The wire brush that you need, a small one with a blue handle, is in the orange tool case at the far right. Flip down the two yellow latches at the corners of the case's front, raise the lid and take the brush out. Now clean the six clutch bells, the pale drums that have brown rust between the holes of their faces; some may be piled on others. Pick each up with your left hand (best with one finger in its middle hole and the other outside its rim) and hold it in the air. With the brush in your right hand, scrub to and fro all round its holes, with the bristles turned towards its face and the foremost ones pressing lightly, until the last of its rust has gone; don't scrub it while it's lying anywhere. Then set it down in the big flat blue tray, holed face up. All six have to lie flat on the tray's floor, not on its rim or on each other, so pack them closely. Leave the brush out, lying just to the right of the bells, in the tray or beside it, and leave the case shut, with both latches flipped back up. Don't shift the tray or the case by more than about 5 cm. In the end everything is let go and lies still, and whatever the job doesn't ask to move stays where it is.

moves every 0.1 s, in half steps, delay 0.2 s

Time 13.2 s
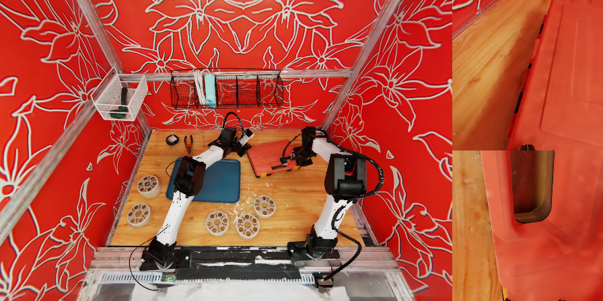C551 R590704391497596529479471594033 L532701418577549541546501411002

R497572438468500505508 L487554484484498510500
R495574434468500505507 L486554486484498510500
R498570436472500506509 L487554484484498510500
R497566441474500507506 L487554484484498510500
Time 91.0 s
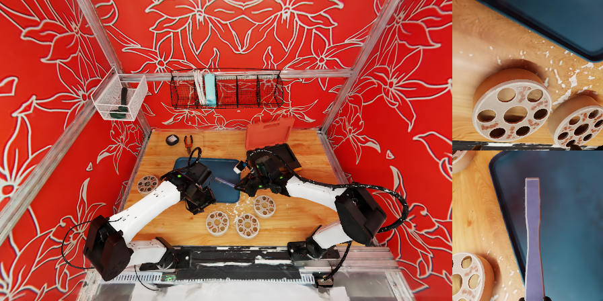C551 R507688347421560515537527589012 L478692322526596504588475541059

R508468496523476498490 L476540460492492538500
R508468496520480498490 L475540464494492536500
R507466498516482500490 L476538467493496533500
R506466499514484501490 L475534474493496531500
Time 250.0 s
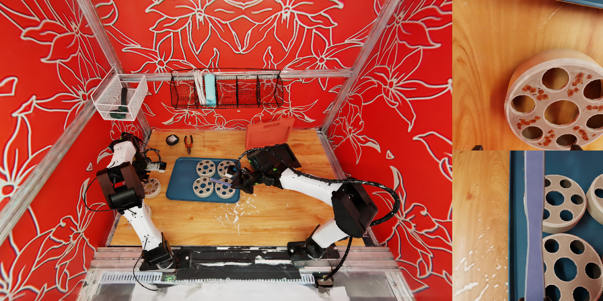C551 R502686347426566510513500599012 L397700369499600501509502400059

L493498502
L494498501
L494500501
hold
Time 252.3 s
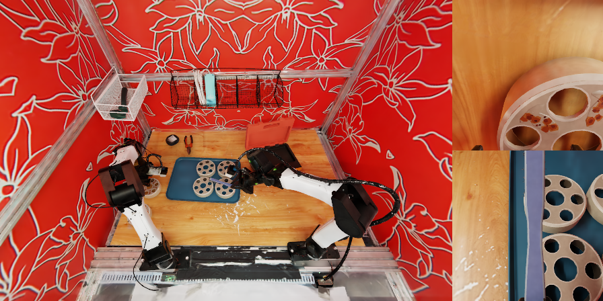C551 R502686347426566510513500599012 L396710369499600501506501400059

L507514498
L508514496
L508514496
L509514495
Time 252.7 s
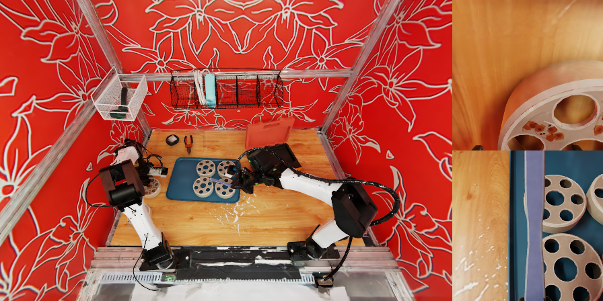C551 R502686347426566510513500599012 L396711370499600501506502400059

L508510496
L504506498
hold
L502500501501500498461
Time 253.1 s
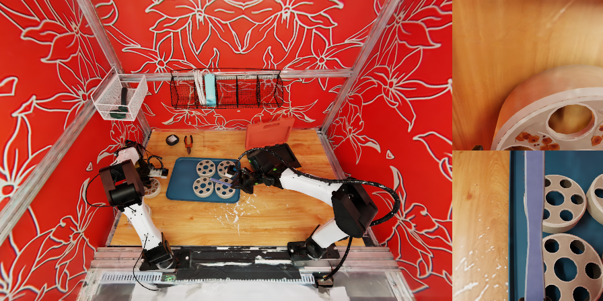C551 R502686347426566510513500599012 L396713369499600501506501400059

L503500500500500500461
L503500500500500500478
L500500500500502500480
L500500500500500500480
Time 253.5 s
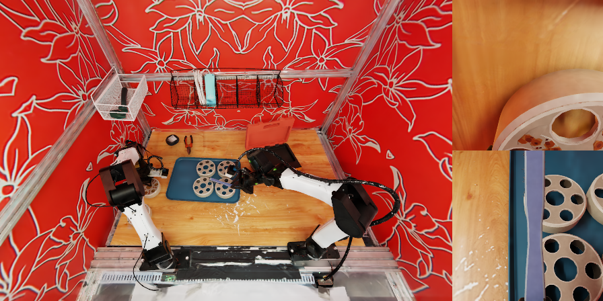C551 R502686347426566510513500599012 L397713369500600501506501400041

L500500500500500500480
L500470500
L501440498
L501410498
L499410502
L511400499504494501490
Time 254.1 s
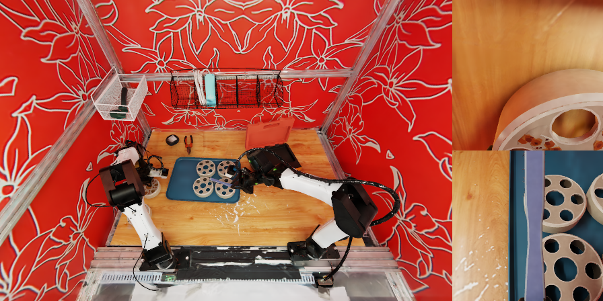C551 R502686347426566510513500599012 L397711368500600499506499400041

L527394489503488500490
L534388487503484500490
L555398486506472502490
L574416483510458503490
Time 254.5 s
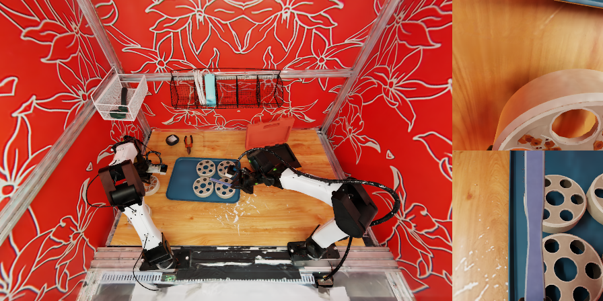C551 R502686347426566510513500599012 L399703368501600497509497400041

L562436481507464504490
L567456475504458501490
L566466479504450501490
L548468483506458502490
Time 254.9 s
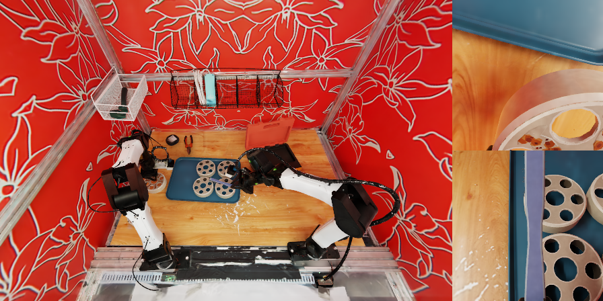C551 R502686347426566510513500599012 L409697367500600498521498402041

L557464487510454503490
L566462489513450503490
L552462491513458503490
L559462492512456502490
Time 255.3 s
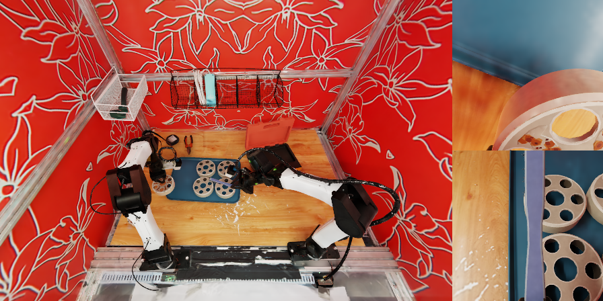C551 R502686347426566510513500599012 L419699364500600496542496409041

L563466493512450502490
L549466494512458502490
R475500492 L553466492512458502490
R453498487 L551466495513458500490
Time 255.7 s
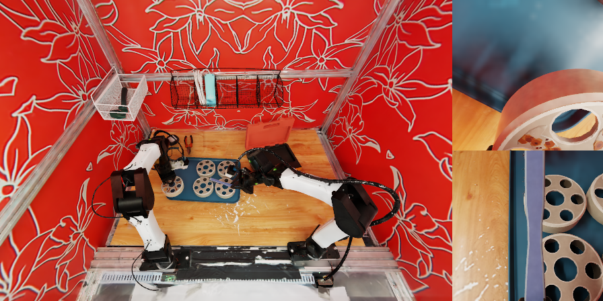C551 R502686347426566510513500599012 L430700361500600495557496418041

R440498484 L549466494513458500490
R452488499 L535464498513466500490
R457476511506508505490 L531464500513470500490
R459472515508508506490 L527464502513474500490
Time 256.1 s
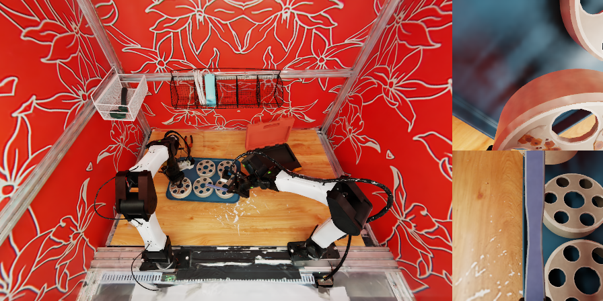C551 R497689342428569505509502600012 L438700360499600495569497428041

R457474511505506507490 L526466500511476499490
R461478509505506507490 L524464499511480499490
R467480512505506507490 L520464501513482500490
R468480510506506505490 L519464502513484500490
